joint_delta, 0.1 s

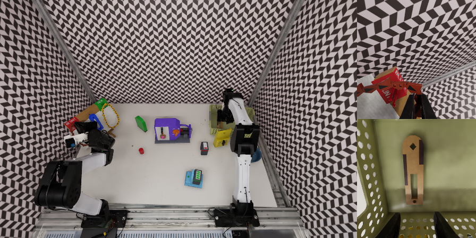R joints -2 140 135 -75 1 5, 510 -323 79, 14 -2 -99, -13 -99 0, 46. L joints -2 87 35 73 -64 -50, 351 443 272, 45 88 14, 28 -29 92, 8. Camera -111 -40 878, 63 0 -78, -1 -100 0

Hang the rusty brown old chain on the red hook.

R500500500500500500499 L521510513452533465492
